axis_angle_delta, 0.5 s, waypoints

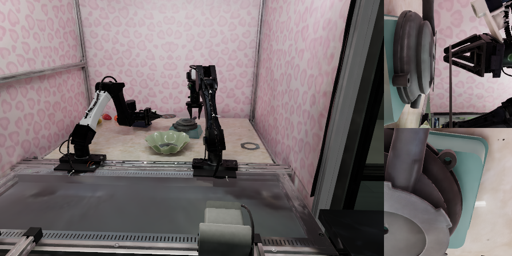R 403 -185 114, -4 -1 -100, -1 -100 1, 40. L 415 25 107, 2 -100 2, 2 2 100, 2. Camera -998 -292 536, 94 8 -33, 9 -100 0

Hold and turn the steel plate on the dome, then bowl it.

right position: 0.0 0.8 -0.3; rotation: 0.72 -0.68 0.14 8.2; gripper: 4.2
left position: 0.0 0.0 0.0; rotation: -0.25 -0.97 0.07 0.1; gripper: 0.0
